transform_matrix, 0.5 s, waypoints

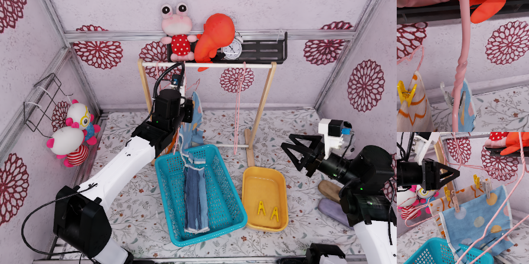R 247 -192 382, 66 75 -2, 73 -65 -21, 49. L 460 105 349, 93 -22 -29, -24 -97 -1, 39. Camera -130 61 886, 64 -1 -77, -2 -100 -1
right matrix: 0.164 0.729 0.665 0.247 -0.125 -0.653 0.747 -0.192 0.978 -0.206 -0.016 0.382; gripper: 0.049
left matrix: 0.277 -0.238 0.931 0.460 -0.082 -0.971 -0.224 0.105 0.957 -0.015 -0.289 0.349; gripper: 0.039

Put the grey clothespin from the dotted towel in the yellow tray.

right matrix: -0.041 0.765 0.643 0.249 -0.051 -0.644 0.763 -0.203 0.998 -0.002 0.066 0.382
left matrix: 0.251 -0.234 0.939 0.486 -0.068 -0.972 -0.224 0.102 0.966 -0.008 -0.260 0.350; gripper: 0.032
